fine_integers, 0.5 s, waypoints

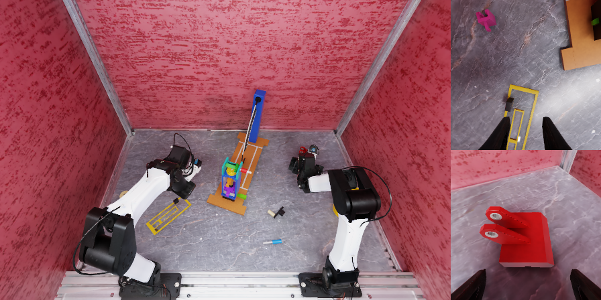R 498 -335 37, 78 -36 -52, -41 -91 1, 88. L 310 212 117, 27 -9 -96, -56 -83 -8, 34. Camera -127 61 893, 64 -1 -77, 0 -100 1
49802,-33490,3709,25081,-5284,14079,8804,30959,21214,11709,29605,-9271,4533,3420

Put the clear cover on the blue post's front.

49797,-33502,3715,25073,-5284,14076,8813,30798,25652,8885,29026,-11941,649,3490
